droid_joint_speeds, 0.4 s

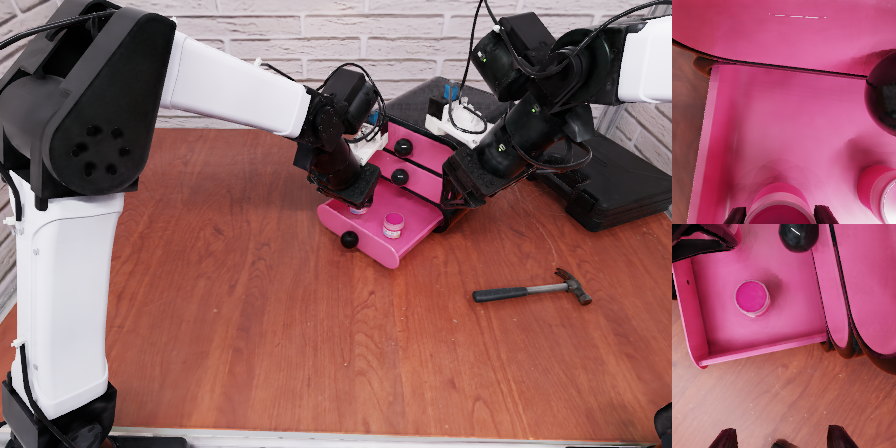R joints 28 85 68 -46 -3 -8, 314 -128 152, 36 25 -90, 60 -80 1, 44. L joints -35 116 83 -26 0 0, 407 12 68, 41 -30 -86, -58 -81 0, 32. Camera -128 33 502, 73 2 -68, 2 -100 -1

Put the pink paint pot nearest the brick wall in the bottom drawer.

[0.00, 0.00, 0.00, 0.00, 0.00, 0.00, 0.51, -0.01, 0.03, -0.04, 0.08, 0.00, -0.01, 0.76]
